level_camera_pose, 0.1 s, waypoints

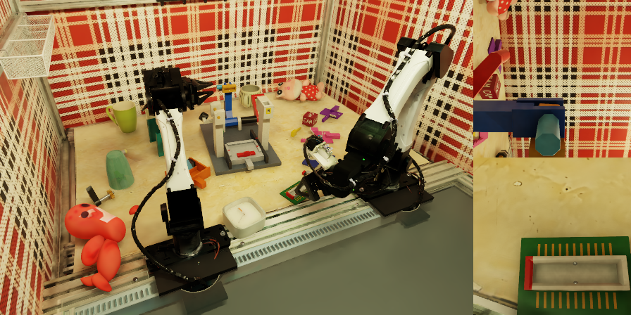R 201 567 679, -50 70 50, 75 7 66, 91. L -97 464 1085, 88 -1 47, 0 -100 -2, 29. Camera 640, 0 58 82, 100 0 0
R550642420450570550575507566091 L476616521588499547500400498029

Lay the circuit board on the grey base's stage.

R553644422454571553576500566092 L476616521588500548501400498030
